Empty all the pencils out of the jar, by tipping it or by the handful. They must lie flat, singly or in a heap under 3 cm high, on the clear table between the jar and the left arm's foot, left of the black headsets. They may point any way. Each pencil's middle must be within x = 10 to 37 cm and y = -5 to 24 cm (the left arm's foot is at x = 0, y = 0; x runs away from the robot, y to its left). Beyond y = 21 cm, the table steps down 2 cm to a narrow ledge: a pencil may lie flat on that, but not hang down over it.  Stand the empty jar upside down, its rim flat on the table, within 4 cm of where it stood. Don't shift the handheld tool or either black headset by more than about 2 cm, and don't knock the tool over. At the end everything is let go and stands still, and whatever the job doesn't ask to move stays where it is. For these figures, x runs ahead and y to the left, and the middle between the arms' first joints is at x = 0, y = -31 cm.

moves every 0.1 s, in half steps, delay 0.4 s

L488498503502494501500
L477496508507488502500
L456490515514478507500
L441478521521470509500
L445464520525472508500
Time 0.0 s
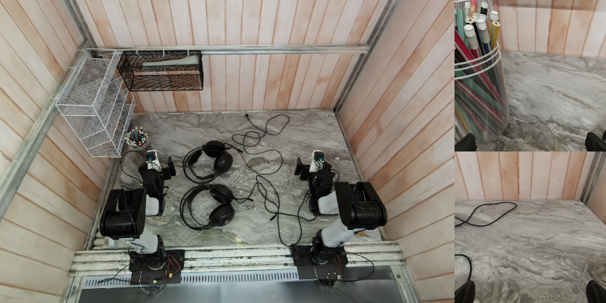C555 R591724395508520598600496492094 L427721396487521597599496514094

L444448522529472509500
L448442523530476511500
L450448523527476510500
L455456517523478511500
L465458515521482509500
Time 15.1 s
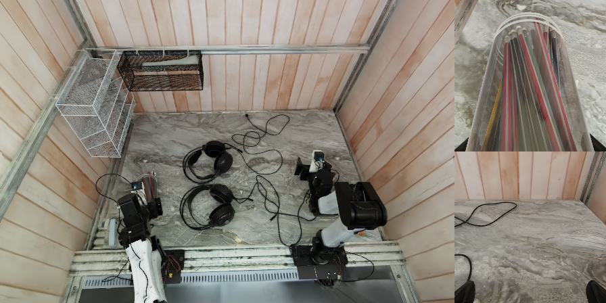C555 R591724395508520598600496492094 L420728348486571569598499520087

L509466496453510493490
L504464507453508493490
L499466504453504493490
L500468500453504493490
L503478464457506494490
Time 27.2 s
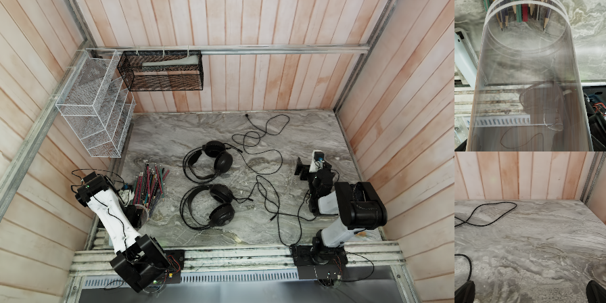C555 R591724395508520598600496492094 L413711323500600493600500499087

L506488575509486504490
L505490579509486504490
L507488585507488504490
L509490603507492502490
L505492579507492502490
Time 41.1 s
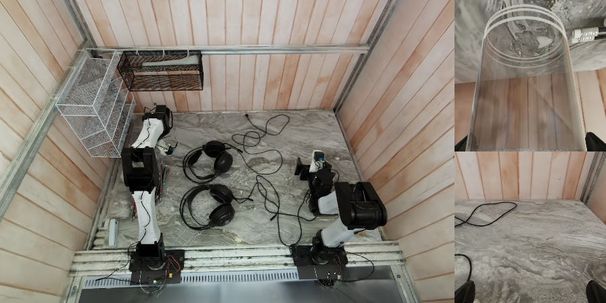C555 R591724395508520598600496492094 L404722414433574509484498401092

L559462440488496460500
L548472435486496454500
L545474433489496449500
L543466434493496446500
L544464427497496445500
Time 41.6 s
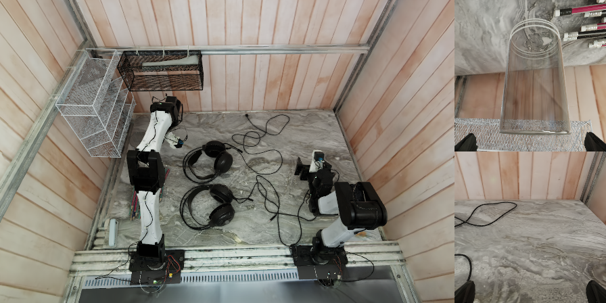C555 R591724395508520598600496492094 L418710413439578512482501402092

L546472420494498444500
L547484414492500452500
L542492421494502460500
L537494433497502470500
L531494449500502475500
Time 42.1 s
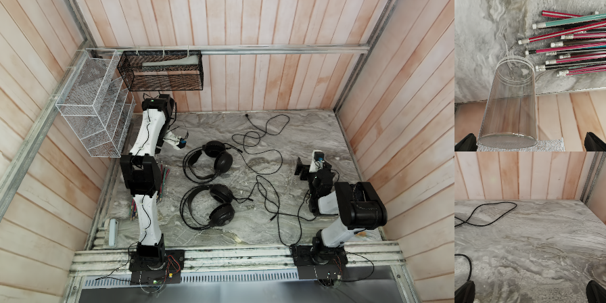C555 R591724395508520598600496492094 L425707402464593504485499401092

L522492466501502481500
L518492473503502487500
L515492478504502491500
L513492476504502493500
L513492478504502493500
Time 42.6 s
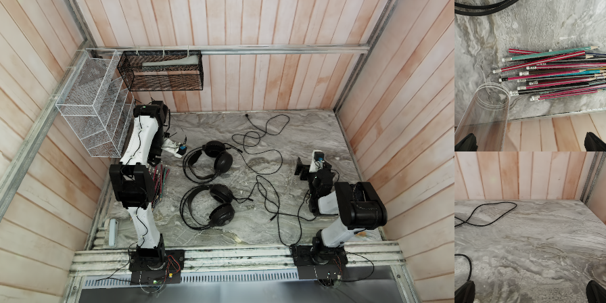C555 R591724395508520598600496492094 L430706388483598499486497401092

L513490478503502495500
L514492480503502495500
L510492483503502495500
L509492487503502495500
L509492494503502495500
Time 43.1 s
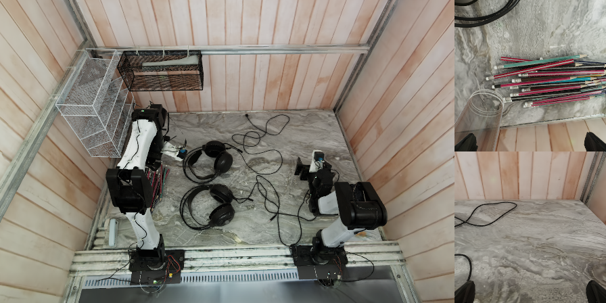C555 R591724395508520598600496492094 L432706383486599499486497401092

L509492494
L509492494
L507492494
L507492494
L505496497
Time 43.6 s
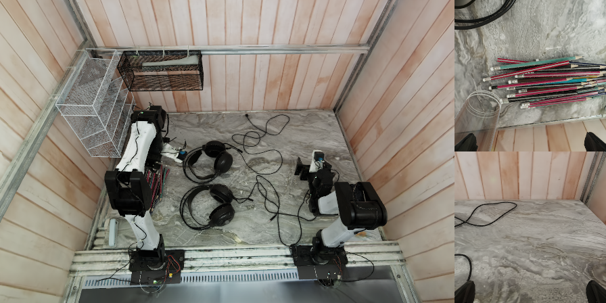C555 R591724395508520598600496492094 L432706382487599499486497401092

L503500497
hold
hold
hold
hold
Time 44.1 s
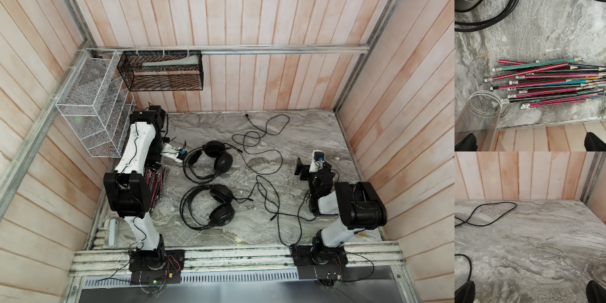C555 R591724395508520598600496492094 L433705381489599500486499401092

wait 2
L499506496502492500492
L496512491502484500492
L493522481502468500484
L490528478504454499484
L488534478506442499484
L489534482508438498484
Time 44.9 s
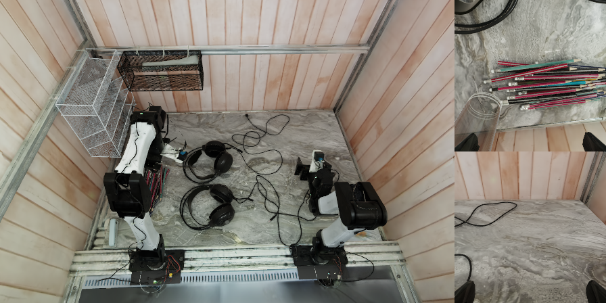C555 R591724395508520598600496492094 L433706380489599499487498401085

L488534486510434498484
L487532489510434498484
L487532491509432496484
L488532493509432496484
L488532493510432498484
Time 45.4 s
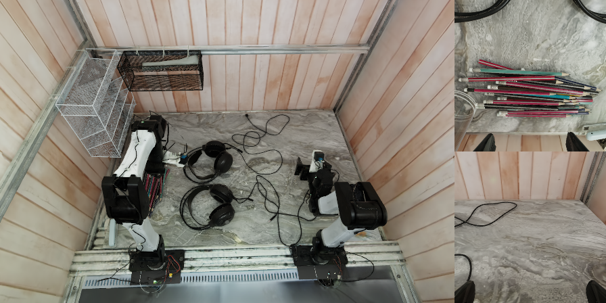C555 R591724395508520598600496492094 L432713374490599497513498401054

L490530492508432498484
L491528496508432498490
L489528499508432498500
L489530499508432498500
L491530498508432498500
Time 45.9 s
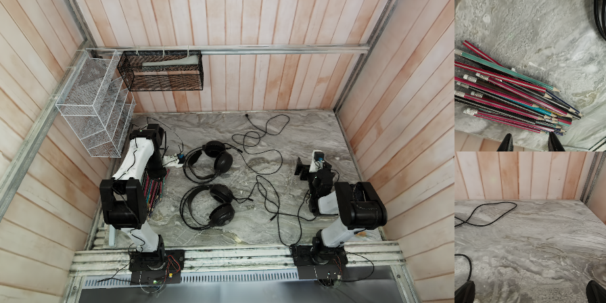C555 R591724395508520598600496492094 L431719371492600496544500410027

L492528500508432498500
L492526502508432498500
L490526502508432498500
L490526502508432498500
L490526502508432498500
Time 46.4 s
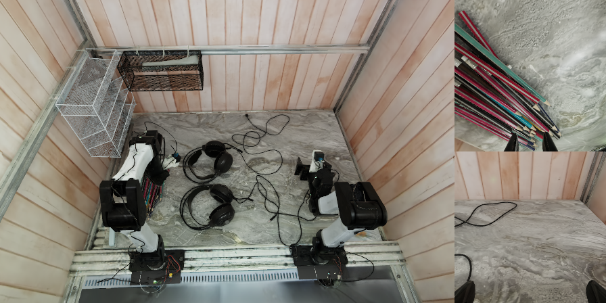C555 R591724395508520598600496492094 L431726368495600495576501435021

L493526504508432498500
L493524506508432498500
L494524508506432499500
L492524508506432499500
L492524508506432499500
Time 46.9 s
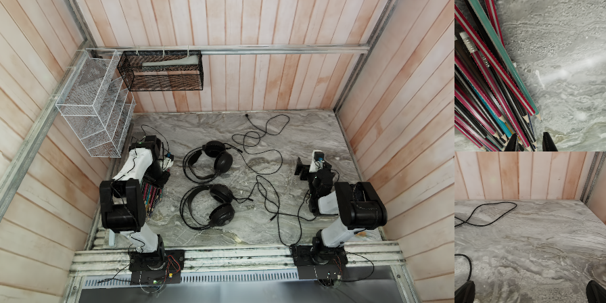C555 R591724395508520598600496492094 L430732367498600496594501466021

L491526504504446499500
L491526506504458499500
L491524506504470499500
L491522506502478501500
L491522506500484502500
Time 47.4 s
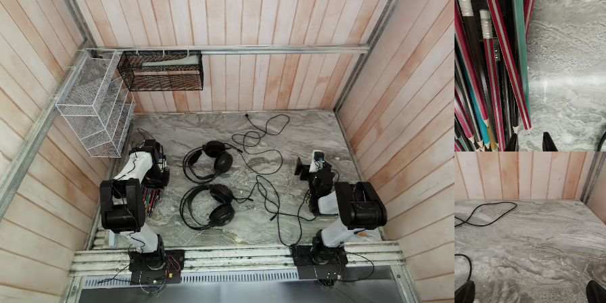C555 R591724395508520598600496492094 L430736367500600498600500497021

L491522506500488502500
L491522504499490502500
L490520502498492500500
L490516500496492501500
L492516500496492501500
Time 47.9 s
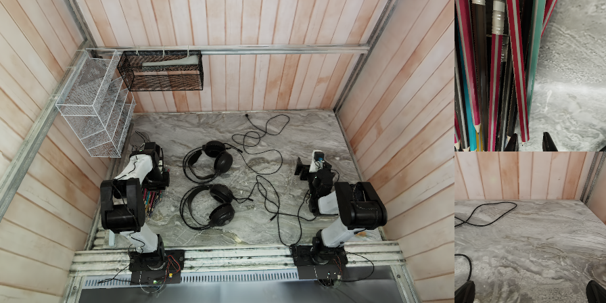C555 R591724395508520598600496492094 L430739367501600500599499510021

L491514498494492501500
L491514498494492501500
L491512498496494501500
L494506500
hold
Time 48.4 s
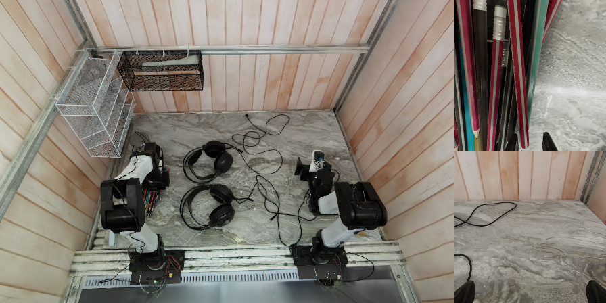C555 R591724395508520598600496492094 L430740368501600501599499512021

hold
hold
hold
L500502498498500500492
L500500498498500500492
